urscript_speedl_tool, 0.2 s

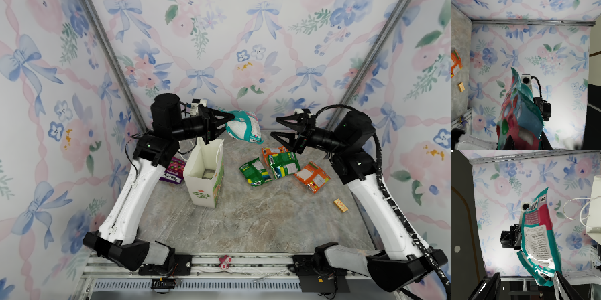R 158 397 402, -95 -5 32, -7 100 -6, 55. L 17 390 428, 92 8 38, 6 -100 7, 21. Camera 887, 1 78 62, 100 -1 0

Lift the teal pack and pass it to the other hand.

speedl(in_tool([-0.013, 0.019, 0.095, 0.31, -0.07, -0.03]), a=5) # right
rq_move(102) # right
speedl(in_tool([0.000, -0.007, 0.001, -0.42, -0.03, -0.29]), a=5) # left
rq_move(205) # left
